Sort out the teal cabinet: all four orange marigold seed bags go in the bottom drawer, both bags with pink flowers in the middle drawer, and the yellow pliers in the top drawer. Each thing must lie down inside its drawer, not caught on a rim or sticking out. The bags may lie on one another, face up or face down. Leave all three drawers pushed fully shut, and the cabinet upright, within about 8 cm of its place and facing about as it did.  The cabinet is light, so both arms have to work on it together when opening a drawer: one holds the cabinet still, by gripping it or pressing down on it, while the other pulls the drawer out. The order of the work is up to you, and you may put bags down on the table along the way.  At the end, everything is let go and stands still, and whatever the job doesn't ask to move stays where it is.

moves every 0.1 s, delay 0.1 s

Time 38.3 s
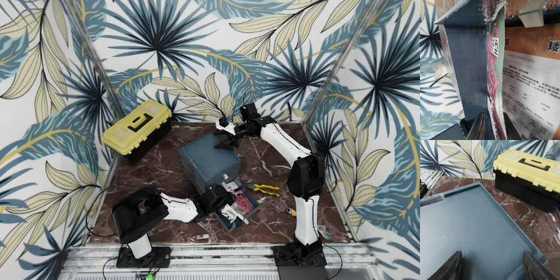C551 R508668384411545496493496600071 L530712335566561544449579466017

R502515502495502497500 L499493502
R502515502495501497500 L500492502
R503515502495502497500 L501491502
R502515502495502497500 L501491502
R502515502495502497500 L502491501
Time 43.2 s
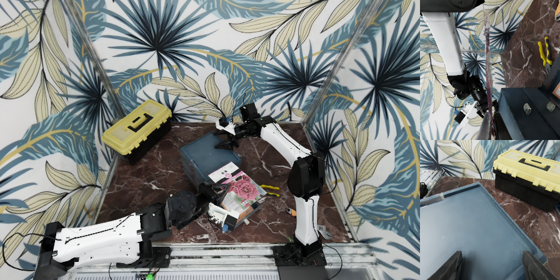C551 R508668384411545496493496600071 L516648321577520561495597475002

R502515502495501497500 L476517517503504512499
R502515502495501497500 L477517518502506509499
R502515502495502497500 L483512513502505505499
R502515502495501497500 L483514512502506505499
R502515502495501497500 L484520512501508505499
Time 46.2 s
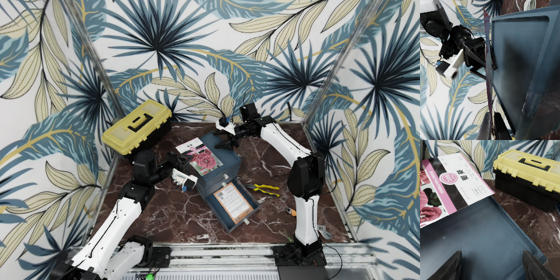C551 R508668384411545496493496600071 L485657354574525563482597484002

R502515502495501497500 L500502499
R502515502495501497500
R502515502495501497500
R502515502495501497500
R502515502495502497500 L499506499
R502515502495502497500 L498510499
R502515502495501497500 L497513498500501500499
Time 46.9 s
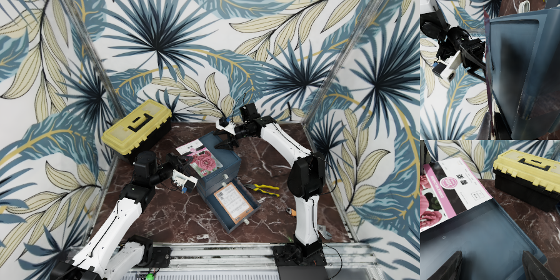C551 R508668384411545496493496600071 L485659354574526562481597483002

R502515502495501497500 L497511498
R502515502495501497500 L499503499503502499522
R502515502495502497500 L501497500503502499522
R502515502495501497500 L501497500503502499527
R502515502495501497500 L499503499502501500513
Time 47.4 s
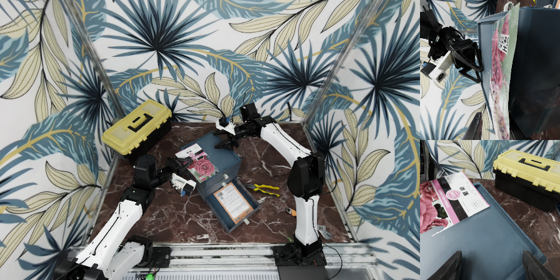C551 R508668384411545496493496600071 L484665353575527561481596482025

R502515502495501497500 L494506495502500500511
R502515502495501497500 L490506492
R502515502495502497500 L486499488
R502515502495502497500 L485494485
R502515502495501497500 L485493478499502500500
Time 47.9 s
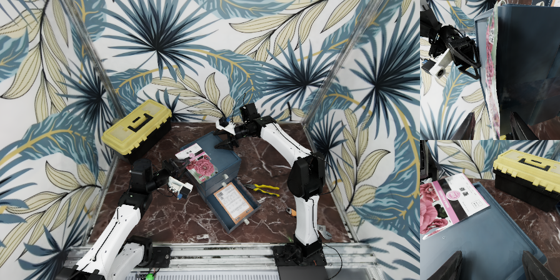C551 R508668384411545496493496600071 L479666351574525563481597484038

R502515502495501497500 L486495472496503502500
R502515502495502497500 L499504464492505505500
R502515502495502497500 L511510459490506507500
R502515502495501497500 L515510466491506506500
R502515502495501497500 L515513468490503508500
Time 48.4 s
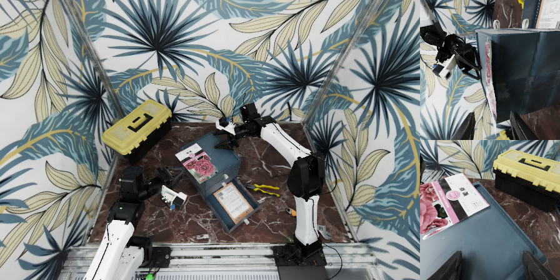C551 R508668384411545496493496600071 L477664339576527559477596484038

R502515502495501497500 L513515469490501510500
R502515502495501497500 L510513475491499509500
R502515502495501497500 L507510477492498509500
R502515502495501497500 L506510479492496509500
R502515502495502497500 L508509480493495508500
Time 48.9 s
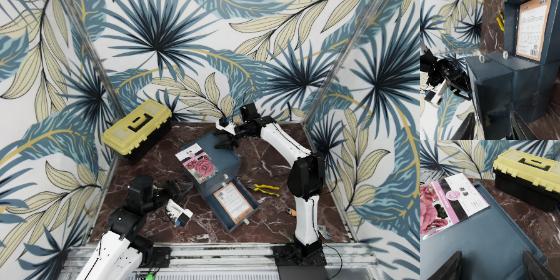C551 R508668384411545496493496600071 L484669328577538551468592480038

R502515502495502497500 L509508481494494508500
R502515502495501497500 L507507490495491508500
R502515502495501497500 L507507494496489507500
R502515502495502497500 L508506501498487507500
R502515502495501497500 L511506504499485507500
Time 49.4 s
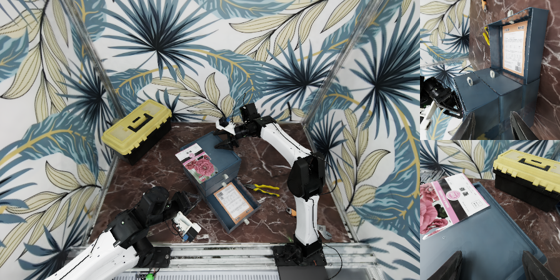C551 R508668384411545496493496600071 L492674316574550544456586475038

R502515502495501497500 L516508511501482507505
R502515502495501497500 L521505517504480505500
R502514502495501497500 L526501526508478503500
R502515502495502497500 L528497533511476501500
R502515502495501497500 L530493536513476499500
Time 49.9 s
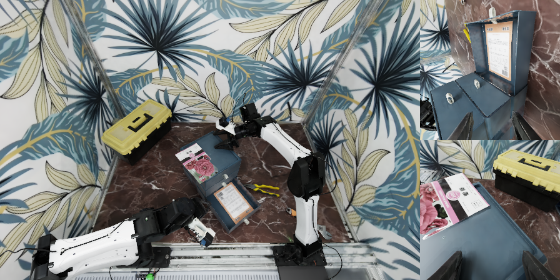C551 R508668384411545496493496600071 L500685316559563550444577469043

R502515502495501497500 L532488537514476497500
R502515502495501497500 L533487536514477497500
R502515502495502497500 L533485535515478495500
R502515502495502497500 L524483527512483494500
R502515502495501497500 L520485523511485495500
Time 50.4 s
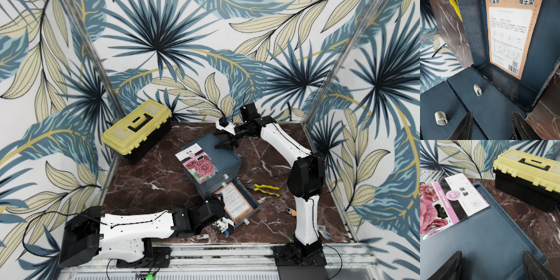C551 R508668384411545496493496600071 L512692326540561568443575466043

R502515502495501497500 L519486520510486495500
R502515502495501497500 L522488519509487496500
R502515502495502497500 L517491515507489497500
R502515502495501497500 L513490513507490497500
R502515502495501497500 L512489512507491497500
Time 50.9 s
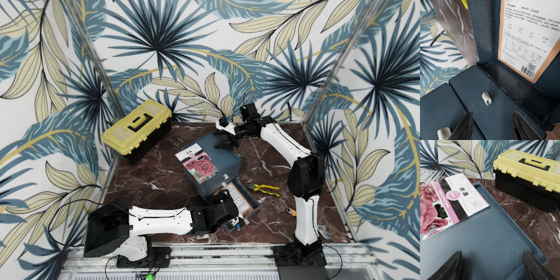C551 R508668384411545496493496600071 L518693332531556577446577466043

R502515502495502497500 L512490510506492497500
R502515502495502497500 L511492509506492498500
R502515502495501497500 L510492509505493498500
R502515502495501497500 L511492508505493498500
R502515502495501497500 L510492508505493498500
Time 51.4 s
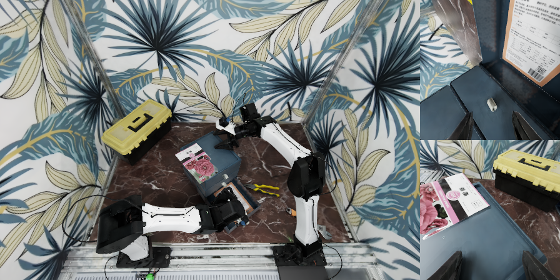C551 R508668384411545496493496600071 L521694335526554580447577466043

R502515502495502497500 L507491506505494497500
R502515502495501497500 L505491504504495497500
R502515502495501497500 L503491503504496497500
R502515502495502497500 L504491503503496497500
R502515502495502497500 L504492502503497497500
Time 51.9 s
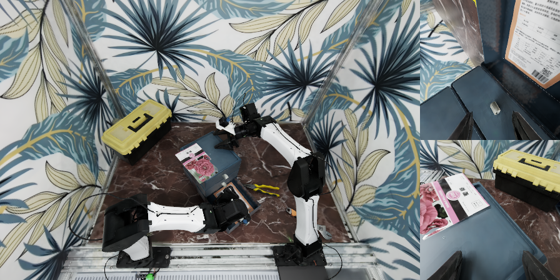C551 R508668384411545496493496600071 L522694336524552582448578465043

R502515502495501497500 L504492502503497498500
R502515502495501497500 L503493502503497498500
R502515502495502497500 L502495502502498499500
R502515502495502497500 L500498501
R502515502495501497500
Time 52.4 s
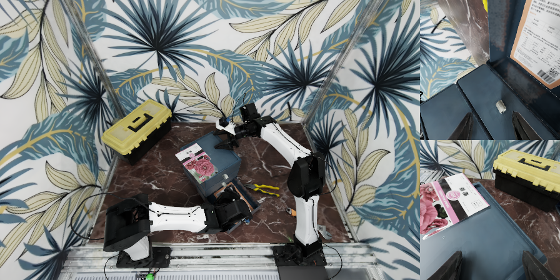C551 R508668384411545496493496600071 L523692336523550584450580466043

R502515502495501497500
R502515502495502497500
R502515502495501497500
R502515502495501497500 L497506507
R502515502495501497500 L495510513
R502515502495502497500 L494512514500500500500
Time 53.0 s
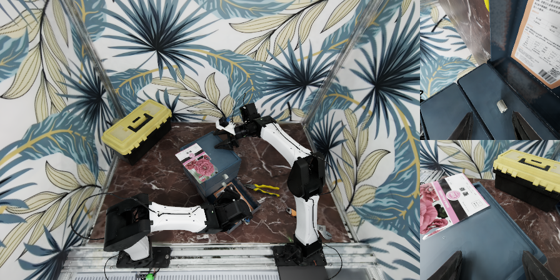C551 R508668384411545496493496600071 L523692337522549584451580466043

R502515502495501497500 L491516514
R502515502495501497500 L491517511498502503500
R502515502495501497500 L493516510498502503500
R502515502495501497500 L493514508498503502500
R502515502495501497500 L495513505498503502500
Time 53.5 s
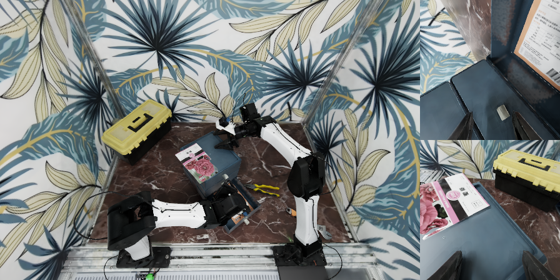C551 R508668384411545496493496600071 L522694343521548585453582466043

R502515502495501497500 L494513504498503503495
R502515502495502497500 L494511505498503503495
R502515502495501497500 L493512506498503503500
R502515502495501497500 L492513505498503503500
R502515502495502497500 L494512502498503503500
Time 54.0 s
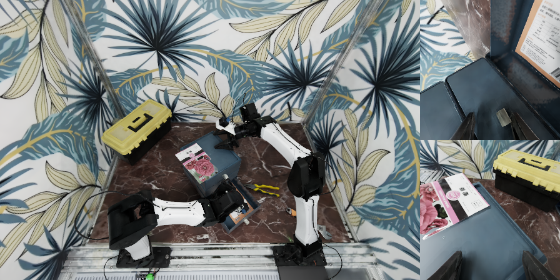C551 R508668384411545496493496600071 L520695345521548585454582466039

R502515502495501497500 L496511499498503503500
R502515502495501497500 L496510499498503503461
R502515502495501497500 L495510499498503503461
R502515502495502497500 L497503501500502501484
R502515502495502497500 L497502501500501501487
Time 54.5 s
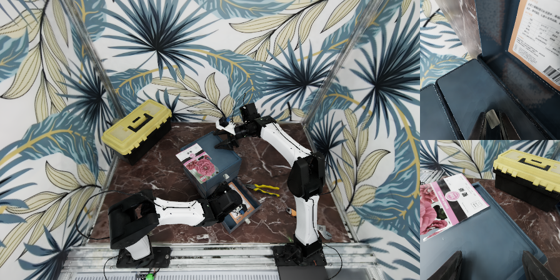C551 R508668384411545496493496600071 L520697345522549584451580465014

R502515502495501497500 L497502501500501501487
R502515502495501497500 L498502501499501501487
R502515502495502497500 L498502501
R502515502495501497500 L498502501
R502515502495501497500 L497501501
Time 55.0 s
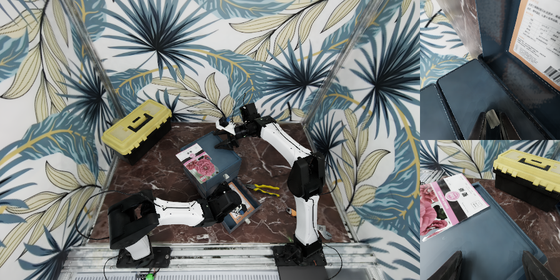C551 R508668384411545496493496600071 L520697345522549584452581466014

R502515502495502497500 L497501501
R502515502495501497500 L497501501
R502515502495501497500 L497501501
R502515502495502497500 L497501501
R502515502495502497500 L497501501
R502515502495501497500 L497501501
R502515502495501497500 L497501501
R502515502495501497500 L497501501
R502515502495502497500 L497501501
R502515502495502497500 L497501501
R502515502495501497500 L506501490
R502515502495501497500 L514501478
R502515502495502497500 L523502466
R502515502495501497500 L528502458
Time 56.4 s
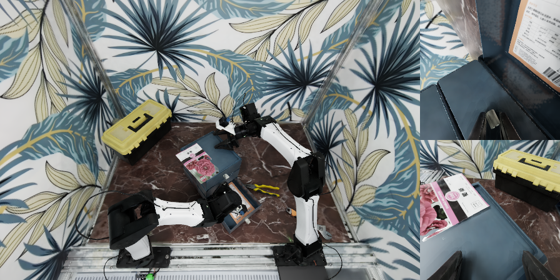C551 R508668384411545496493496600071 L521697344523549584452581466014

R502515502495501497500 L521502467
R502515502495501497500 L520501468
R502515502495501497500 L522502466
R502515502495502497500 L519501470
R502515502495502497500 L520502467
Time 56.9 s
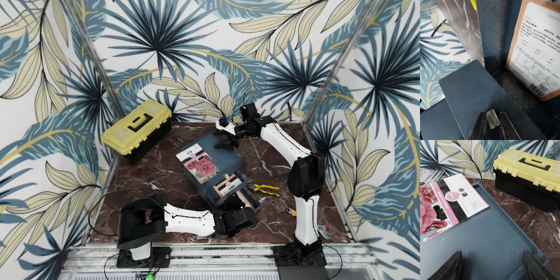C551 R508668384411545496493496600071 L529697333523549584452581466014

R502515503495501497500 L522502464
R502515503495501497500 L518502469
R502515503495502497500 L519502465
R502515503495501498500 L520502463
R502515503495501498500 L517502468
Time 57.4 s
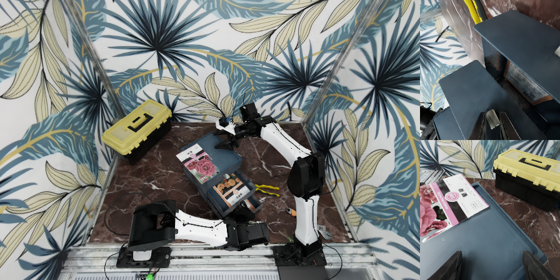C551 R508668383411546496493497600071 L538697322522549584452581466014

R502515503496501498500 L516502467
R502515503495501498500 L516502467
R502515503495502498500 L512502472
R502515503496501498500 L506502480
R502515503496501498500 L500502488
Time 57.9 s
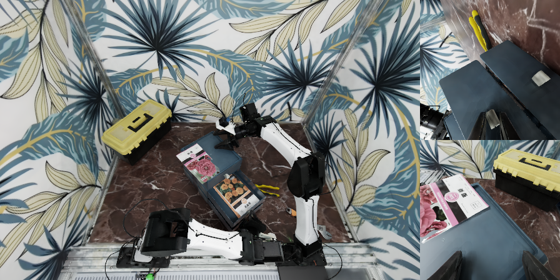C551 R508668383411546496493497600071 L545697313522549584452581466014

R502515503496502498500 L498502490
R502515503495502498500 L498502490500500502523
R502515503495502498500 L498502490500500502523
R502515503495501497500 L498502491501500502519
R502515503495502497500 L499502495
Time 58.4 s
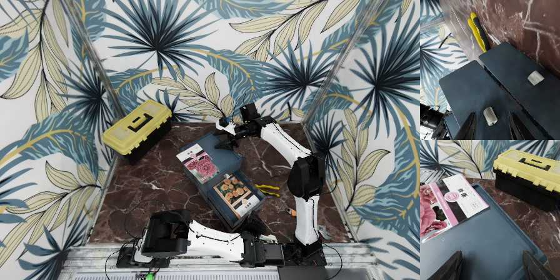C551 R508668383411545496493496600071 L545697311522550584451580465035

R502515503495502497500
R502515503495502497500 L500499502
R502515503495501497500 L500484495500500500509
R502515503495501497500 L500470488498501500509
R502515503495502497500 L497458489492504502508
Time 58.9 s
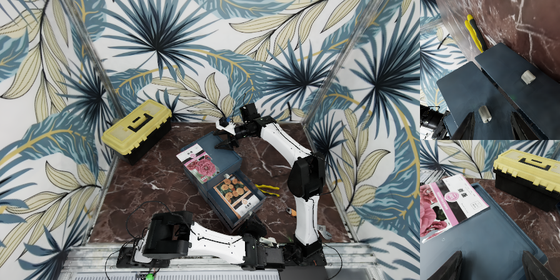C551 R508668383411545496493496600071 L545697309521551584450579465041

R502515503495502498500 L492453492485507504500
R502515503495502498500 L488463498486506504500
R502515503495502498500 L486464502483508505500
R502515503495502497500 L484471505481510507500
R502515503495502497500 L482478510477512509507
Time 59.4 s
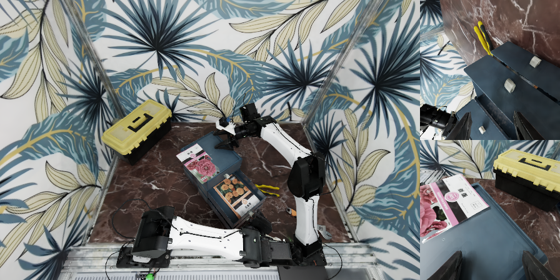C551 R508668383411545496493496600071 L544683307525562574447573457046

R502515503495502497500 L481479512475513508507
R502515503495501497500 L480487515474515507507
R502515503495502498500 L479494515474517507500
R502515503495502497500 L479502515474518507507
R502515503495501497500 L482503515474518505505
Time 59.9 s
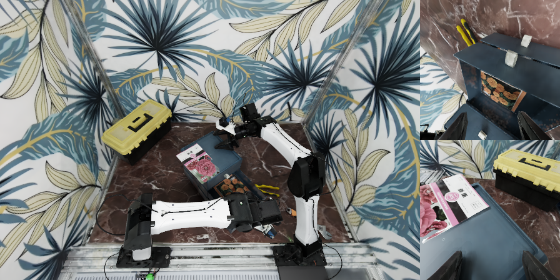C551 R508668383411546496493496600071 L538678316523581554438555444056

R502515503495502497500 L490500505480516502500
R502515503495502498500 L493500503482516501506
R502515503495502498500 L494502502484515501506
R502515503495502497500 L494504503485514501500
R502515503495502497500 L494506506486512501500
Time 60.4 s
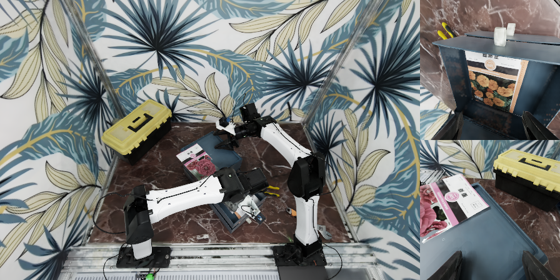C551 R508668383411545496493496600071 L531680325522593530429536440066

R502515503495501497500 L497506500489510501500
R502515503495502497500 L499505497491510500500
R502515503495502497500 L500503497492509500500
R502515503495502498500 L499503500492508499500
R502515503495501498500 L499503503492507499500
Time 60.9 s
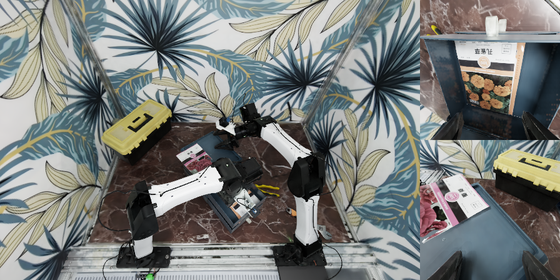C551 R508668383411546496493496600071 L529682328521596519424528441066

R502515503495502497500 L498504502492507500500
R502515503495502497500 L498503501492507500500
R502515503495501497500 L499502499494507499500
R502515503495501498500 L500501496495506499500
R502515503495502498500 L501500495496505498500
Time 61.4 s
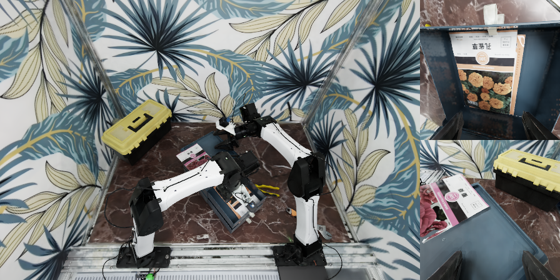C551 R508668383411546496493496600071 L527683331519597513423523441066

R502515503495502497500 L502500495496505498500
R502515503495502497500 L502500495497505498500
R502515503495501498500 L502500496497504498500
R502515504495502498500 L501500497498503498500
R502515503495502497500 L501500498
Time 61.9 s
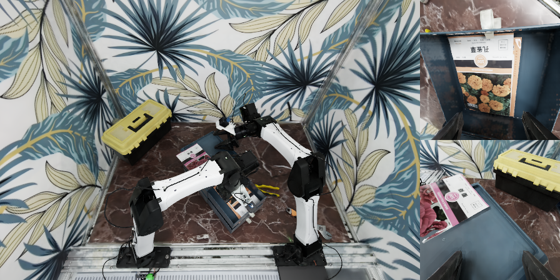C551 R508668383411546496493497600071 L527683330520597511421523443066

R502515503495501497500
R502515503495501498500
R502515503495502498500
R502515504495502497500
R502515503495501498500
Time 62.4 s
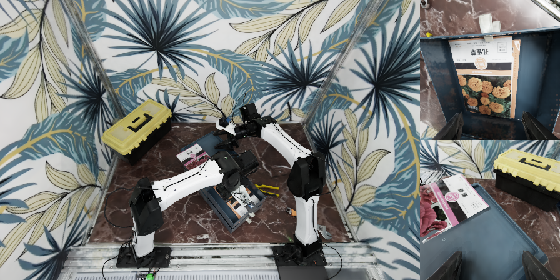C551 R508668383411546496493497600071 L528683329521597509420523444066

R502515503495501498500
R502515503495502498500
R502515503495502497500 L499498500
R502515503495501498500 L499498500
R502515504495501498500 L495508501497498501506
R502515503495502497500 L491518501494497502506
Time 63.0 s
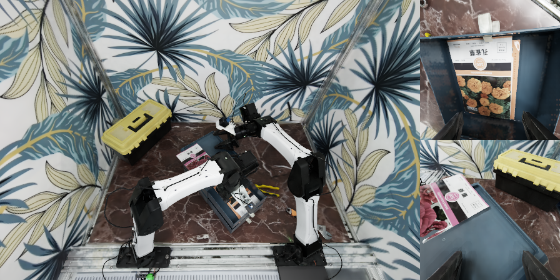C551 R508668383411546496493497600071 L528684329521597509420522444067

R502515503495502497500 L490526501494497502500
R502515503495501498500 L493530500495498501500
R502515504495501498500 L500520499
R502515504495502497500 L504517499
R502515503495502498500 L505514500500500497500
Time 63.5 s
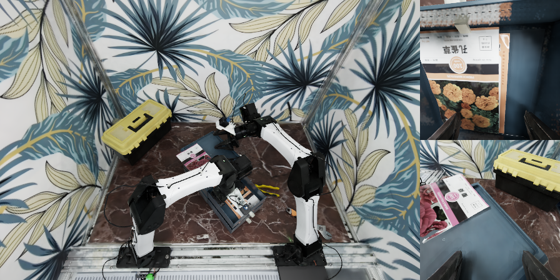C551 R508668383411546496493497600071 L523694329517598504421516440071

R502515503495501498500 L503518499
R502515503495501498500 L503511500
R502515503495502497500 L504507501
R502515503495502498500 L504506501
R502515503495501498500 L502509500
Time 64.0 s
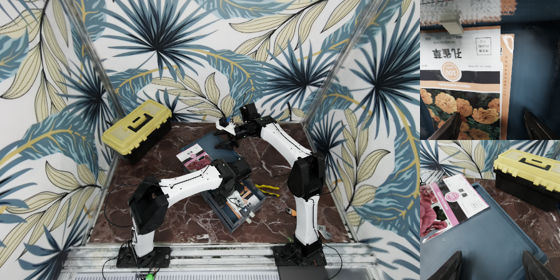C551 R508668383411546496493497600071 L524699329518598504422517440071

R502515503495501498500 L502506500
R502515503495501497500 L502506500
R502515504495502497500 L501507500
R502515503495502498500 L501509500
R502515504496502498500 L501510500
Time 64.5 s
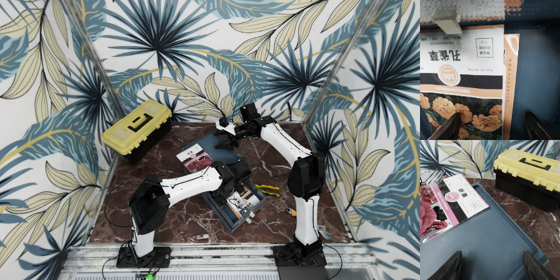C551 R508668383411546496493497600071 L525701330520598505422519441071

R502515504495502498500 L500508499
R502515503495501497500 L499508499
R502515503495501497500 L499507498
R502515504495502497500 L499507498
R502515504496502498500 L499507498
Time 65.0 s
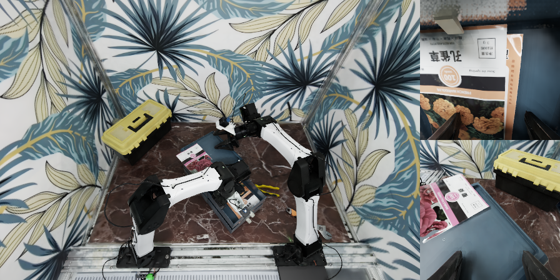C551 R508668383411546496493497600071 L525702330521598505422520441071

R502515504496502498500 L499507498
R502515504496502498500 L499507498
R502515504495502498500 L499507498
R501515503495501497500 L499507498
R502515504495502497500 L499507498
R502515504495502498500 L499506499
R502515504495502498500 L499506498
R502515504495502498500 L499506499
R502515504495502497500 L499506499
R502515504495502497500 L499506499
R502515504495501498500 L500504500
R502515504495501498500 L502502501
R502515504495502498500 L505502503
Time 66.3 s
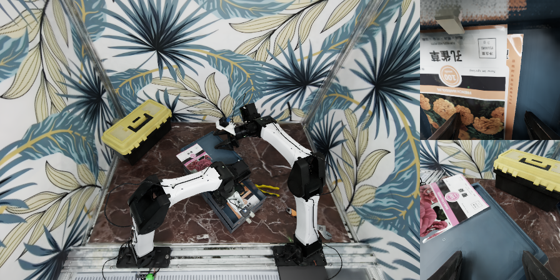C551 R508668383411546496493497600071 L525702330521598504422519440071

R501515503495501497500 L507502506
R501515503495501497500 L510502508
R502515504495502498500 L513501511
R502515504496502498500 L515501513
R502515504496501498500 L518500515503500498500
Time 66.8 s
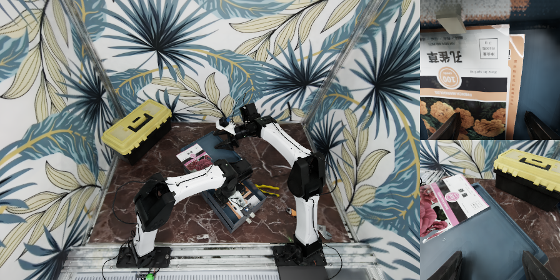C551 R508668383411546496493497600071 L526702330517599501421514440071

R502515504496501498500 L518500515504500497500
R502515504496502498500 L517500516504500497500
R502515504496502498500 L515500515504500497500
R502515504496501498500 L516500516505500497500
R502515504495502497500 L517500516505500497500
